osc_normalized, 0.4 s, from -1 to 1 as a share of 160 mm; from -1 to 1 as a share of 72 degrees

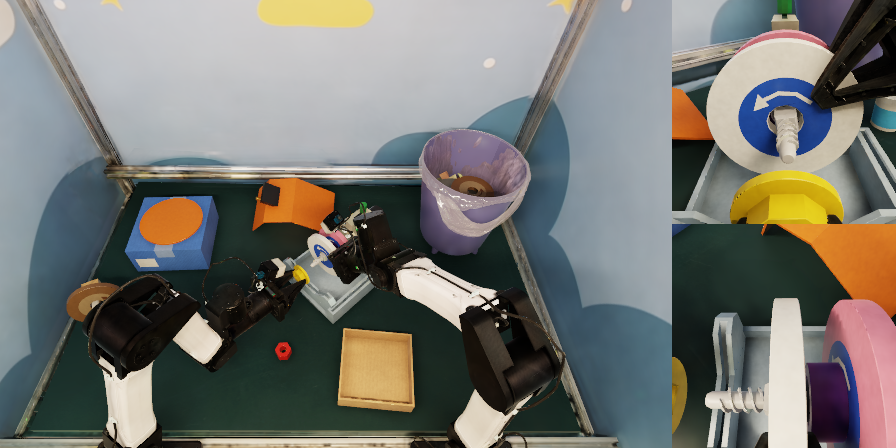R 396 -56 136, 54 54 -65, 70 -71 0, 12. L 353 35 105, 69 -72 -8, -72 -69 1, 33. Camera -133 -43 882, 64 -2 -76, 0 -100 2

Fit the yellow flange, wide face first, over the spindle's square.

[0.000, 0.000, -0.002, 0.000, 0.000, 0.000, 1.00, -0.002, 0.001, -0.006, 0.002, -0.002, 0.000, 1.00]
